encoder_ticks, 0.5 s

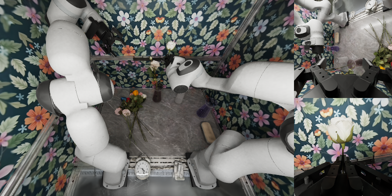R joints 49 -18 -19 -132 -131 144 101, 580 -63 517, 100 7 -5, 5 -97 -24, 3. L joints -19 13 40 -67 -50 50 142, 492 240 604, -31 -64 -70, 0 74 -68, 85. Camera -91 84 916, 61 0 -79, 0 -100 0
2600,1848,1827,541,552,3691,3198,3,1836,2202,2506,1283,1474,2622,3658,85

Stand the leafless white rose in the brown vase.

2613,1944,1798,531,458,3673,3359,0,1836,2202,2506,1283,1474,2622,3658,85
